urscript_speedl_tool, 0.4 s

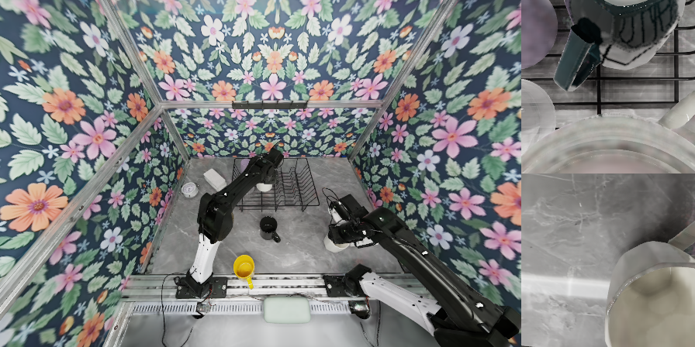R 295 642 204, -5 98 18, 99 3 11, 36. L 18 649 492, -1 89 46, 100 0 1, 86. Camera 801, 0 77 63, 100 0 0

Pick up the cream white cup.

speedl(in_tool([-0.010, 0.000, 0.107, 0.00, 0.01, 0.00]), a=5) # right
rq_move(158) # right
speedl(in_tool([0.000, 0.041, 0.113, 0.00, -0.02, -0.02]), a=5) # left
rq_move(134) # left
